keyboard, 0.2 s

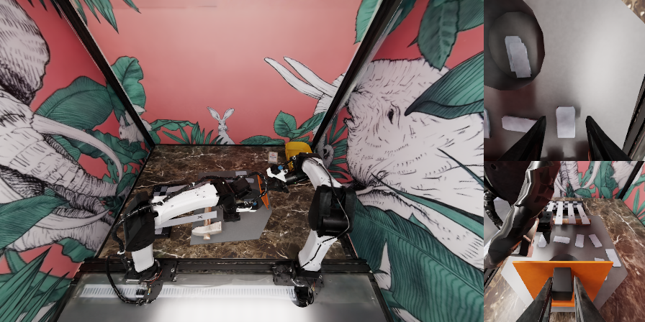R 117 610 356, -89 45 -7, -8 0 100, 24. L -29 706 261, 14 99 2, 6 1 -100, 53. Camera 796, 1 77 64, 100 -1 0

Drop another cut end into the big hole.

R> x14 L> r1
